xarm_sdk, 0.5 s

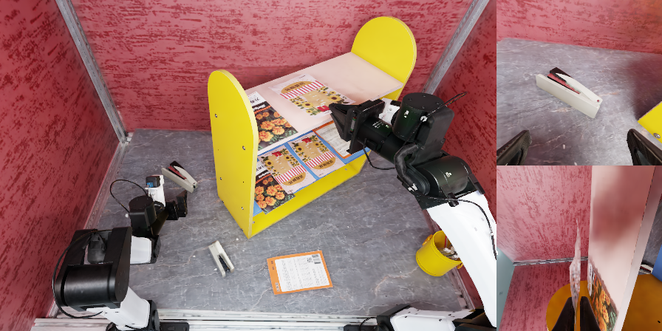R 355 -125 476, 84 53 -15, -13 -8 -99, 4. L 388 305 94, 94 -13 -32, -8 -99 15, 88. Camera -133 64 871, 64 -1 -77, 1 -100 2
right.set_servo_cartesian([355.5, -124.8, 475.9, -98.9, 0.1, -57.9])
right.set_gripper_position(39)
left.set_servo_cartesian([387.9, 304.9, 93.6, 155.5, -69.1, 18.2])
left.set_gripper_position(850)

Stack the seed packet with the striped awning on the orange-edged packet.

right.set_servo_cartesian([306.8, -157.9, 512.4, -97.1, 1.6, -47.5])
right.set_gripper_position(0)
left.set_servo_cartesian([388.0, 305.0, 93.8, 155.4, -69.1, 18.3])
